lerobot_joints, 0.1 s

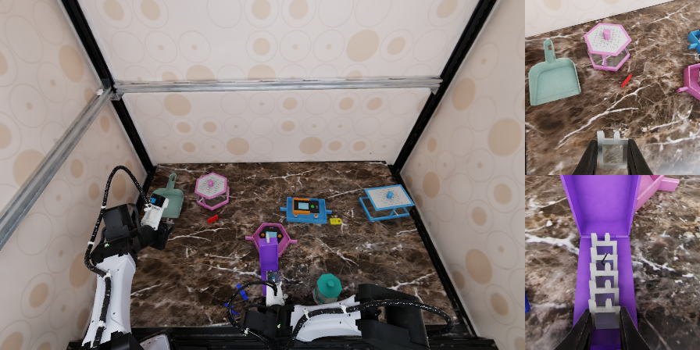R joints 81 106 55 -25 44 68, 170 16 28, 71 7 -70, 11 -99 2, 25. L joints 23 66 53 -35 30 30, 321 345 197, 72 -25 -64, -33 -94 0, 25. Camera -109 38 907, 67 2 -74, 2 -100 -1
{"right_j1.pos": 81.0, "right_j2.pos": 106.3, "right_j3.pos": 55.4, "right_j4.pos": -24.8, "right_j5.pos": 44.0, "right_j6.pos": 67.8, "right_grip.pos": 26, "left_j1.pos": 22.7, "left_j2.pos": 66.5, "left_j3.pos": 53.3, "left_j4.pos": -35.3, "left_j5.pos": 30.3, "left_j6.pos": 30.1, "left_grip.pos": 27}

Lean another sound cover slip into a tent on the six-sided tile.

{"right_j1.pos": 80.5, "right_j2.pos": 104.5, "right_j3.pos": 56.1, "right_j4.pos": -25.1, "right_j5.pos": 45.7, "right_j6.pos": 67.8, "right_grip.pos": 23, "left_j1.pos": 22.7, "left_j2.pos": 66.5, "left_j3.pos": 53.3, "left_j4.pos": -35.3, "left_j5.pos": 30.3, "left_j6.pos": 30.1, "left_grip.pos": 22}
